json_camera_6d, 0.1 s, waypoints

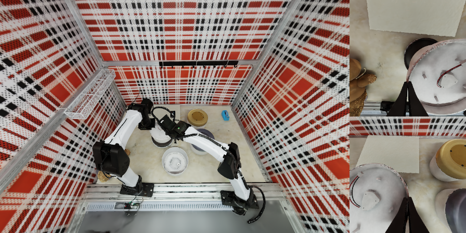R -11 78 731, -3 -5 100, 100 -4 3, 4. L -173 84 729, 2 50 87, 100 -6 1, 4. Camera 796, -1 -64 -77
{"right": {"position": [-0.011, 0.078, 0.731], "rotation": [-0.036, -0.998, -0.046, 0.999, -0.038, 0.026], "gripper": 0.004}, "left": {"position": [-0.173, 0.084, 0.729], "rotation": [-0.055, -0.867, 0.496, 0.998, -0.060, 0.007], "gripper": 0.004}}

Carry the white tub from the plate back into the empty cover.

{"right": {"position": [0.025, 0.113, 0.673], "rotation": [-0.042, -0.999, -0.018, 0.999, -0.042, 0.024], "gripper": 0.000}, "left": {"position": [-0.144, 0.121, 0.670], "rotation": [-0.052, -0.858, 0.512, 0.998, -0.055, 0.010], "gripper": 0.000}}
